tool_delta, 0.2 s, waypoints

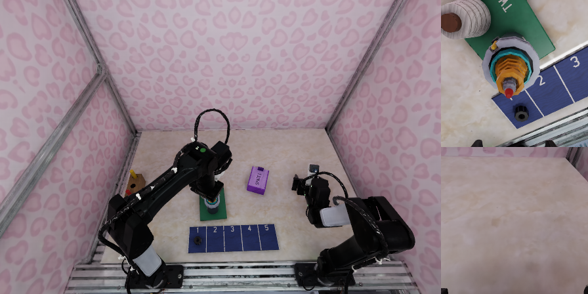R 384 804 486, 19 38 91, 98 -10 -16, 92. L -53 688 341, 0 100 1, 86 0 -51, 45. Camera 884, -1 77 64, 100 1 0

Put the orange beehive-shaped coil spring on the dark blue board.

R500500500 L514497499500499510499
